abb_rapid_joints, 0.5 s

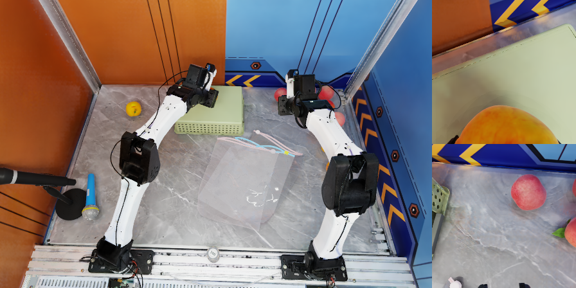R joints 7 113 93 -27 1 0, 533 -240 174, 69 8 -72, 11 -99 0, 22. L joints -23 144 136 -37 1 1, 601 49 133, 64 -29 -71, -41 -91 0, 59. Camera -99 -11 933, 51 3 -86, 3 -100 -1
T_ROB_R: MoveAbsJ [7.1,112.6,93.1,-27.0,0.6,0.4], vmax, fine, tool0;
T_ROB_R: g_MoveTo 22.4;
T_ROB_L: MoveAbsJ [-22.7,144.0,135.6,-36.8,1.3,0.8], vmax, fine, tool0;
T_ROB_L: g_MoveTo 59.2;

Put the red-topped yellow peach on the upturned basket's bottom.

T_ROB_R: g_MoveTo 22.1;
T_ROB_L: MoveAbsJ [-22.8,145.9,136.5,-35.3,0.7,-0.2], vmax, fine, tool0;
T_ROB_L: g_MoveTo 54.5;
